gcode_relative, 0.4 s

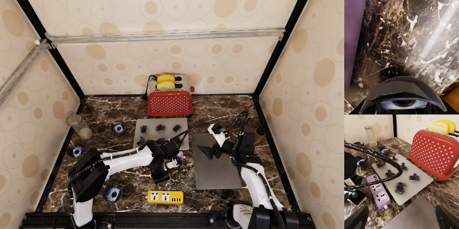R 294 -213 186, 59 74 -31, 78 -62 0, 93. L 202 5 24, -1 1 -100, -93 -36 0, 71. Camera -110 -72 903, 61 0 -79, -4 -100 -3

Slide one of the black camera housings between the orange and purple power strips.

T2 G91 G1 X0.6 Y-11.4 Z0.2 A-0.3 B-0.3 C-2.4 S66.4
